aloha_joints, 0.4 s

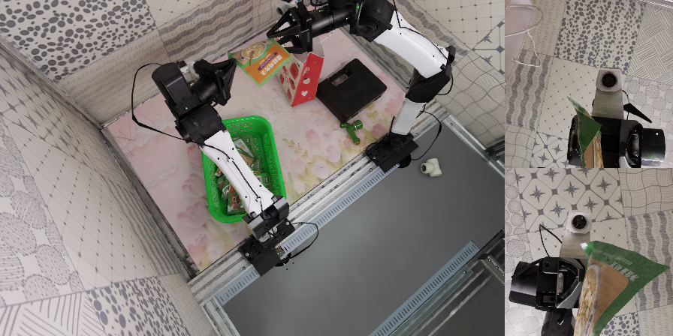R joints 32 103 125 -36 -38 87, 361 41 473, 31 93 -20, -18 -15 -97, 41. L joints 1 92 110 -42 70 -79, 375 159 461, 32 -94 -13, 26 -4 96, 1. Camera -15 389 1033, 24 -19 -95, -59 -81 1
[0.018, 1.609, 1.926, -0.736, 1.223, -1.384, 0.01, 0.553, 1.793, 2.175, -0.632, -0.672, 1.523, 0.46]

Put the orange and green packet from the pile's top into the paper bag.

[0.017, 1.610, 1.928, -0.739, 1.222, -1.381, 0.00, 0.554, 1.794, 2.168, -0.624, -0.672, 1.531, 0.00]
